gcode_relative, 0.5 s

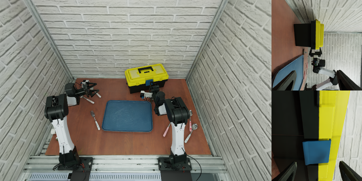R 537 -189 130, 96 26 -1, 1 0 100, 78. L 511 256 137, 41 -91 0, 2 1 100, 70. Camera -121 -58 895, 62 -1 -78, 0 -100 1

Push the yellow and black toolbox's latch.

T1 G91 G1 X19.1 Y5.7 Z2.1 A0.0 B0.0 C0.0 S77.9
T2 G91 G1 X0.0 Y0.0 Z0.0 A0.0 B0.0 C0.0 S72.4
